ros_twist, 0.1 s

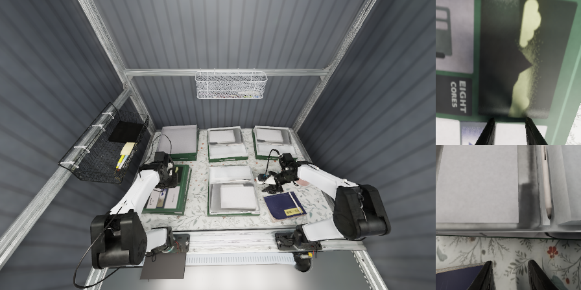R 242 -182 71, -2 59 -81, 100 3 0, 37. L 257 321 88, 18 1 -98, 9 -100 1, 29. Camera -46 68 798, 63 0 -78, -1 -100 -1

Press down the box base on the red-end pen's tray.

right_twist: {linear: {x: 0.000, y: 0.000, z: 0.000}, angular: {x: 0.00, y: 0.00, z: 0.00}}
right_gripper: {position: 0.037}
left_twist: {linear: {x: -0.030, y: -0.012, z: -0.039}, angular: {x: 0.00, y: 0.00, z: 0.00}}
left_gripper: {position: 0.030}
